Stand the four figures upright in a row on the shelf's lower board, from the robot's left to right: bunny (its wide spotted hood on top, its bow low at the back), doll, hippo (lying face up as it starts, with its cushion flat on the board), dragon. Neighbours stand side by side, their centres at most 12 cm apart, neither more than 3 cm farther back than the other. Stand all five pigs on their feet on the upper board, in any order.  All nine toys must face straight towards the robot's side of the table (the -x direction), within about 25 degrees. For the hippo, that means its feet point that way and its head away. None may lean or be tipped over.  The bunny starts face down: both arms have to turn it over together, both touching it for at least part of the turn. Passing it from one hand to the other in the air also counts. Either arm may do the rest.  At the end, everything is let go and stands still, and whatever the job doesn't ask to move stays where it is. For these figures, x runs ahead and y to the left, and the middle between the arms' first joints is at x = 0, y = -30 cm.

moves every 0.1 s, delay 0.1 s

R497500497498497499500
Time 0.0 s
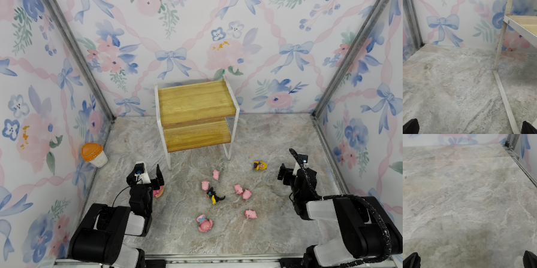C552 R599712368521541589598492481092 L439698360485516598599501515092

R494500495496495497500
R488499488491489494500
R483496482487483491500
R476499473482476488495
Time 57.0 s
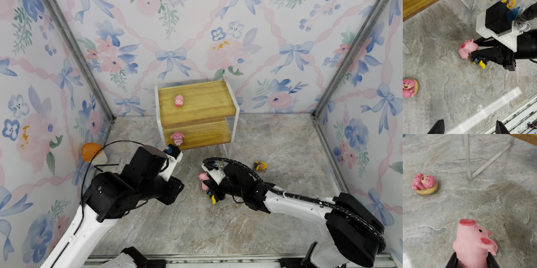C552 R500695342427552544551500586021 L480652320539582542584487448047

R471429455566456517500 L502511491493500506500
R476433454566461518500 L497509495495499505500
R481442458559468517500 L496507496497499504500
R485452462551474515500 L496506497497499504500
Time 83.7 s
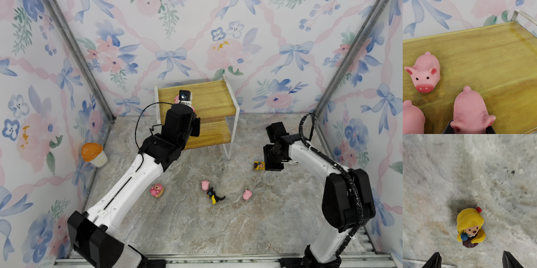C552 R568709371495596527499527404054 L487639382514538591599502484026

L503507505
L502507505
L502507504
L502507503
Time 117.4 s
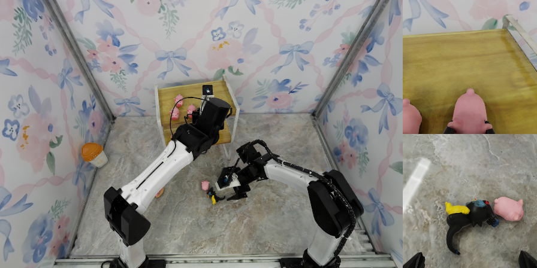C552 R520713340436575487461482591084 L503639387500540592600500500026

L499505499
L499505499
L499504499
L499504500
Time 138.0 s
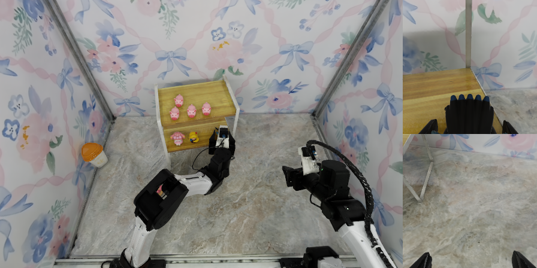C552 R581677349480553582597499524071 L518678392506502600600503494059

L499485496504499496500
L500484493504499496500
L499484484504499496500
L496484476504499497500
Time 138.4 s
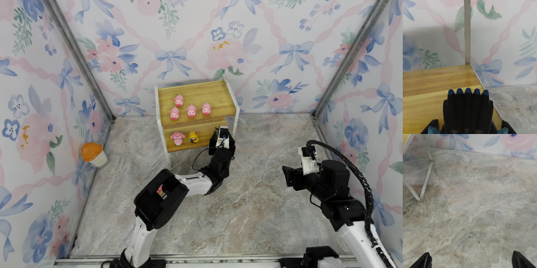C552 R581677349480553582597499524071 L518680391506504600600505494057

L489485463502500502500
L482483456500500506500
L466489454494503516500
L454497456489505525500
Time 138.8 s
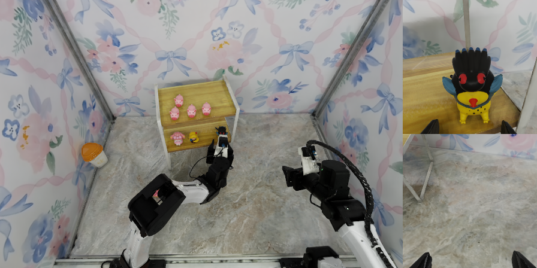C552 R581677349480553582597499524071 L515684381508509599599511491057

L445509455483510530500
L444521455477514532500
L443531453472518528508
L446536449469521524508
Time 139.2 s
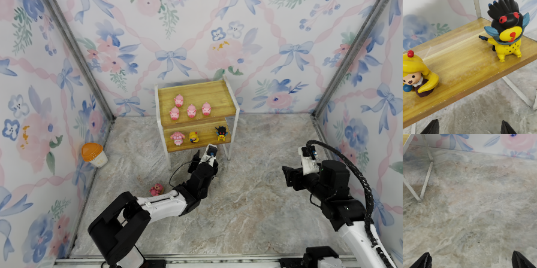C552 R581677349480553582597499524071 L498686368512529595592534478058

L450536446470524515505
L453533445472525508500
L457527448478523500500
L461519452483522494500
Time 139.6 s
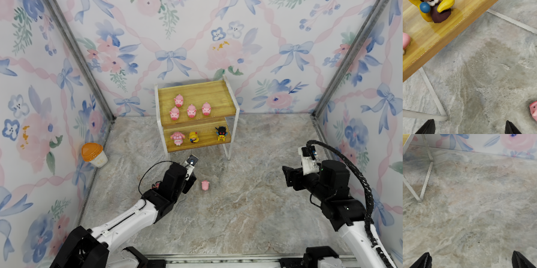C552 R581677349480553582597499524071 L478694355520556580581536454064

L467514457489520489500
L471510462494518487500
L477508466499517486500
L481505469503516485500
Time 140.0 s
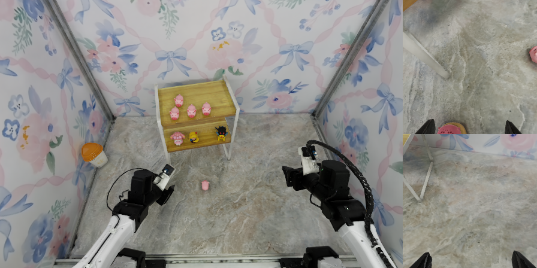C552 R581677349480553582597499524071 L461700344533564569580520443064

L483503473507515486500
L485500475510514486500
L484499478513512487500
L483499480515509488500
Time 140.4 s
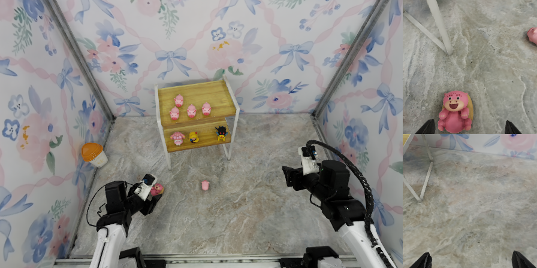C552 R581677349480553582597499524071 L449705337543559569581509442064

L480501487515504490500
L478502494514500492500
L486504500512499495500
L493505505510500497500
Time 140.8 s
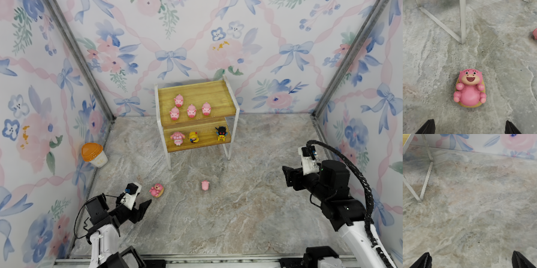C552 R581677349480553582597499524071 L439709332546549574585500447064

L505504505508503500500
L510502504506505500500
L509497503506504501500
L507495502505504501500
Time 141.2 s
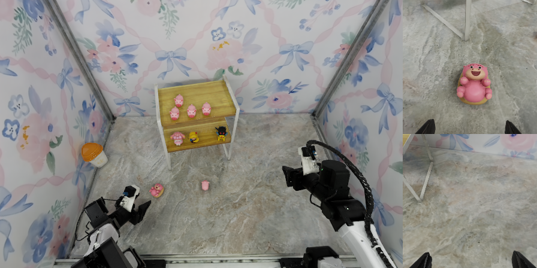C552 R581677349480553582597499524071 L438713333547546575585499447064

L505495501505503501500
L505495501505503501500
L505495501505503501500
L505495501504503500500
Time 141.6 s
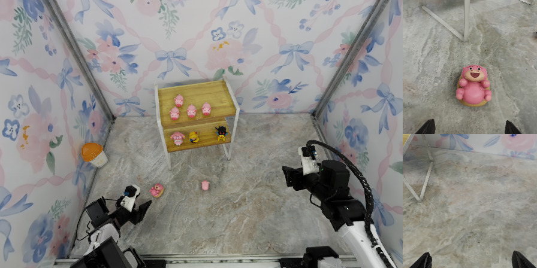C552 R581677349480553582597499524071 L439712333547545576585500447064

L505496500503502500500
L503496501503502501500
L502497500
hold
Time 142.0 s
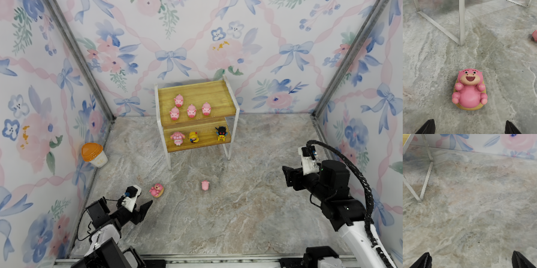C552 R581677349480553582597499524071 L440712333549543576584501445064

hold
hold
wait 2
L495498514505497503500
L490496529510494506500
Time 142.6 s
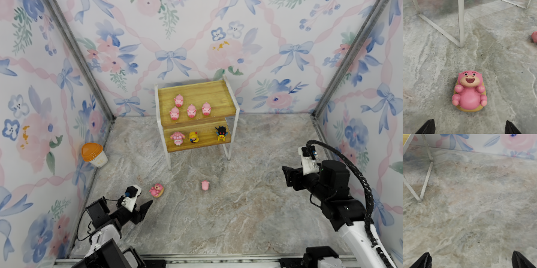C552 R581677349480553582597499524071 L440711333549543576583502445064

L498506532508495504500
L503515531504495503500
L506519525501496501500
L506519522500496501500
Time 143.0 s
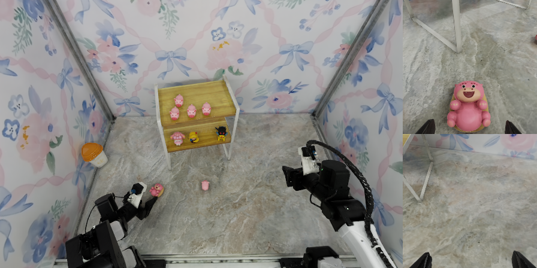C552 R581677349480553582597499524071 L445716339552541575582503442064

L501514519500495502500
L499510515500495502500
L496505512501495503500
L495505509501495502500
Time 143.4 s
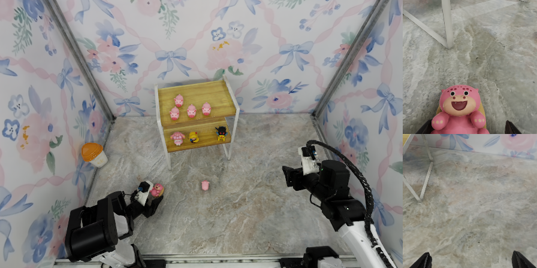C552 R581677349480553582597499524071 L449721342553542574581500441064

L494504507500496502500
L494504505499496502500
L494503504499496502495
L494502504500496502495
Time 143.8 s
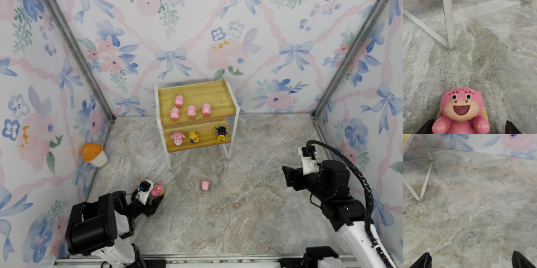C552 R581677349480553582597499524071 L449722343553542574581501442063

L494502504500497501493
L495502504500497501493
L496503503499497501493
L496502502499497501493
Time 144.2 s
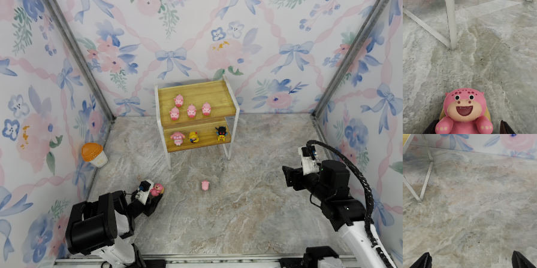C552 R581677349480553582597499524071 L448722344551542575582501443054

L497501502500498501493
L499501501500500500493
L500500500500500500493
L501500500500500500493
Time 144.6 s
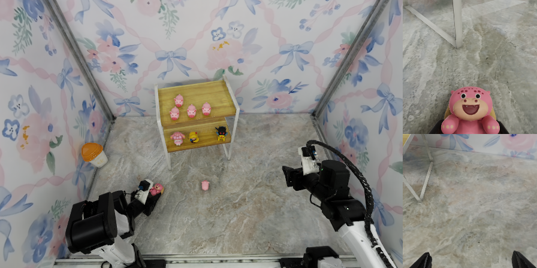C552 R581677349480553582597499524071 L447722344549542576583502445046

L501500500499500500495
L500498500499501500495
L500495500500501500506
L501487500
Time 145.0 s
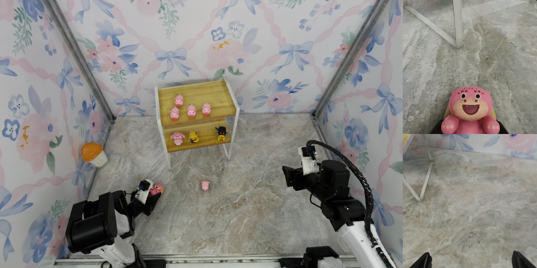C552 R581677349480553582597499524071 L447722344549543576583501445045

L501478501500500500500
L506471505498498502500
L511471507495496503500
L518477509490491504500
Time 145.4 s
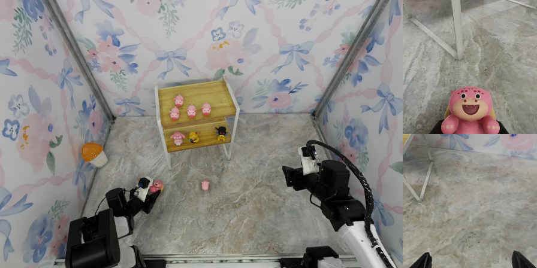C552 R581677349480553582597499524071 L449715345549542577583505445045

L519484511486485505500
L519486514487479506500
L515483518490475508500
L513476523496471508500
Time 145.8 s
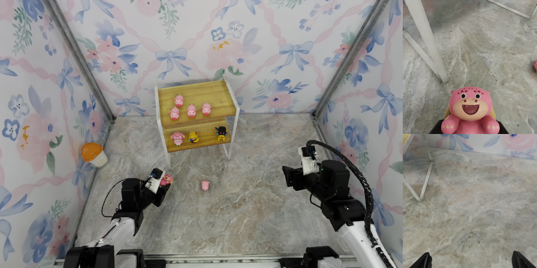C552 R581677349480553582597499524071 L460707348542550575585506448045

L512468527501468507500
L517458530507467504500
L521454532511467502500
L530449533515468498500
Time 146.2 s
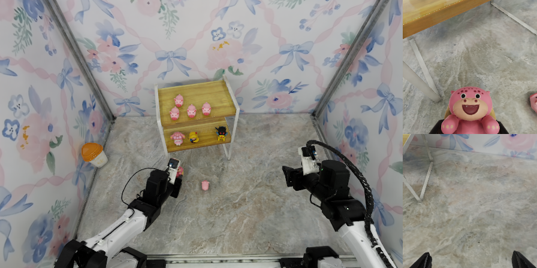C552 R581677349480553582597499524071 L473699354524553581593512465045

L536445533519469494500
L544443532521473489500
L549442532523477486500
L544451533521482485500
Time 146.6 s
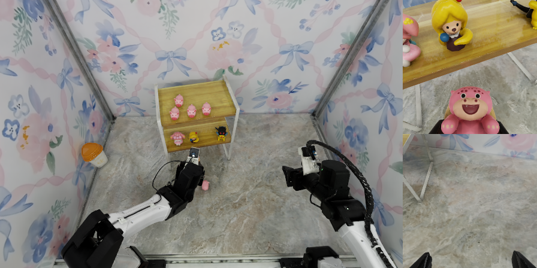C552 R581677349480553582597499524071 L491687362509541591598513485046

L539461533518486486500
L519475530512489490500
L507484526508491494500
L498486517506493495500
